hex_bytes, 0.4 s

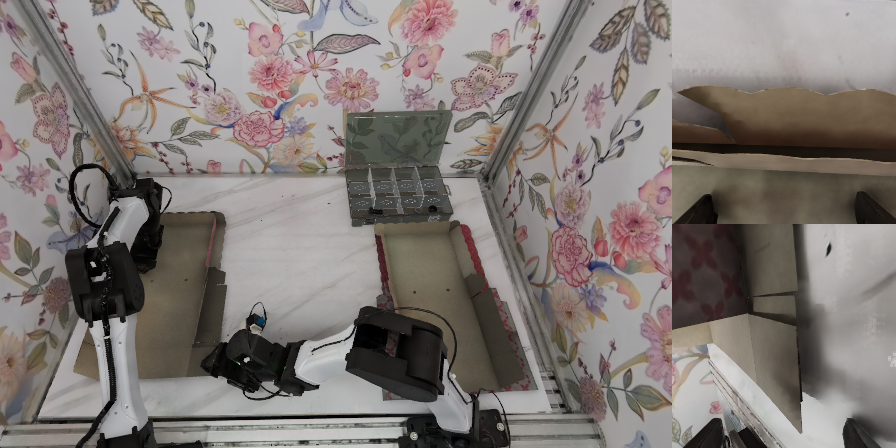R -239 860 255, -79 60 13, 60 80 -9, 69. L -495 882 554, -37 93 -3, -11 -1 99, 80. Camera 900, 2 79 61, 100 -2 0

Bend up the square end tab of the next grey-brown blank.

7FF80080280080080041D7FC7FA80680080080026D
